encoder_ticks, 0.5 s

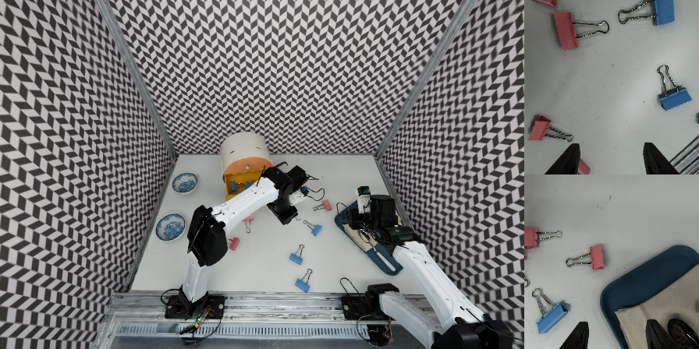R joints 6 55 39 -28 0 0, 295 -276 152, 70 7 -71, 10 -99 0, 46. L joints -48 115 111 -78 1 6, 276 -4 156, 5 -12 -99, -81 -58 3, 49. Camera -103 64 880, 63 1 -78, 1 -100 -1
2115,2673,2486,1735,2046,2048,46,1502,3359,3307,1166,2064,2121,49

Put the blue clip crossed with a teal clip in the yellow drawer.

2115,2673,2486,1735,2046,2048,46,1381,3433,3323,1160,2033,1796,55
